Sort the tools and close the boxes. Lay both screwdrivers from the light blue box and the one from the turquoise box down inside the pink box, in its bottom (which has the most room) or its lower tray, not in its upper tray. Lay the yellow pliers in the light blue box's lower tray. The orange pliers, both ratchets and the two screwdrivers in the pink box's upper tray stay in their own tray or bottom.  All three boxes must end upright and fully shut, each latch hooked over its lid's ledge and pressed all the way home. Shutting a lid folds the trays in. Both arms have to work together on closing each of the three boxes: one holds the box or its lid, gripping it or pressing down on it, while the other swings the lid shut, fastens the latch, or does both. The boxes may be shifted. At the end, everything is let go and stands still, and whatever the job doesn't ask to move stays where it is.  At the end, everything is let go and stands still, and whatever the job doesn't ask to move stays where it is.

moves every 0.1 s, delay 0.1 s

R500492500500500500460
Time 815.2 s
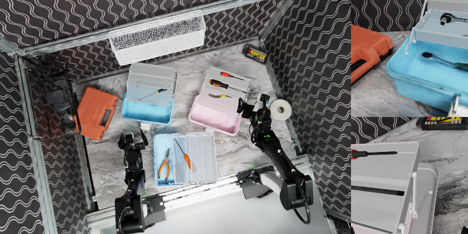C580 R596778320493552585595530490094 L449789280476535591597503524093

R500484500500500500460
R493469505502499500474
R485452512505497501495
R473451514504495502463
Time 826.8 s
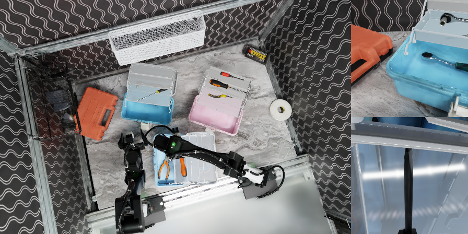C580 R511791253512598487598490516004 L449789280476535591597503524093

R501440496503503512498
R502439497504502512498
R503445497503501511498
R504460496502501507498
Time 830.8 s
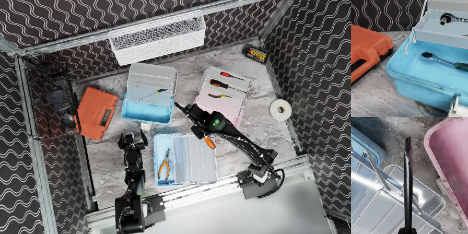C580 R533761283488599504575507566004 L449789280476535591597503524093

R525503526509481496498
R526510527507480496498
R525516526506479496498
R523518522504481496498
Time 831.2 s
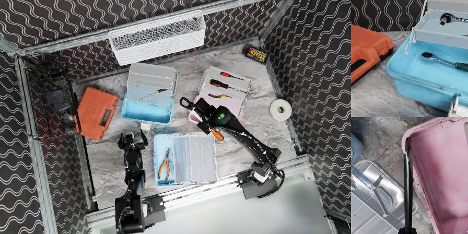C580 R540765289491599506564501577004 L449789280476535591597503524093

R522522521503480496498
R520524520502479497498
R519526517501481497498
R520529515499482498498
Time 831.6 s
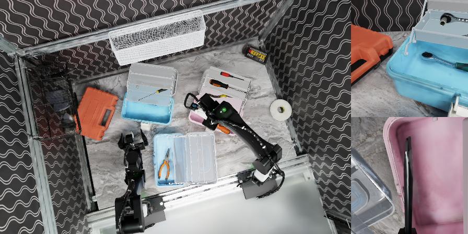C580 R548774294496600502548500588004 L449789280476535591597503524093

R520532514498482498498
R513533512498485499498
R505532511500489500498
R497532510501493502498
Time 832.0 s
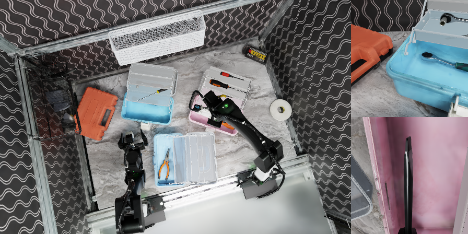C580 R553782297498600500537501593004 L449789280476535591597503524093

R495533509501495502498
R495533508501497502498
R496533507
R498533505
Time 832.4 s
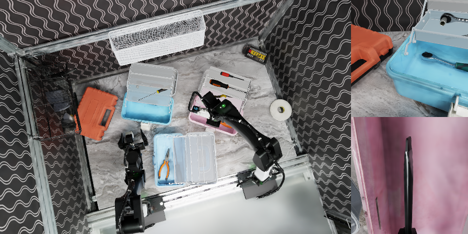C580 R552790298497600501534500594004 L449789280476535591597503524093

R499531504
R500524504
R501522503
R502520502500499500498
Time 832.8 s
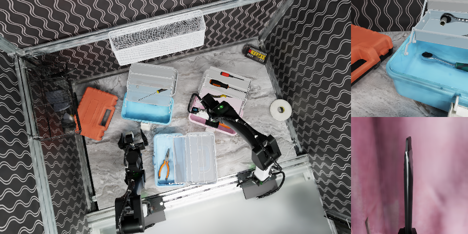C580 R552796298497600501534500594004 L449789280476535591597503524093

R503520501
R503519500
R503516501
R504516500498500499498
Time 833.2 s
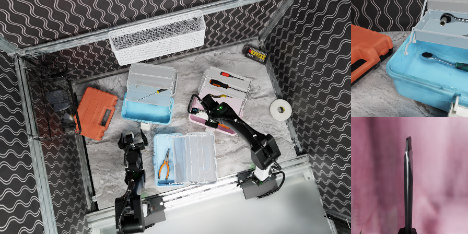C580 R552800298496600502534500594004 L449789280476535591597503524093

R505516500
R506518499498500498498
R507517498498500498498
R506514499
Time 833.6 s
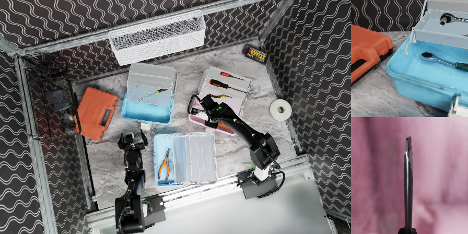C580 R552802298497600501533500594004 L449789280476535591597503524093

R505511500
R505509501
R505509500
R505508500
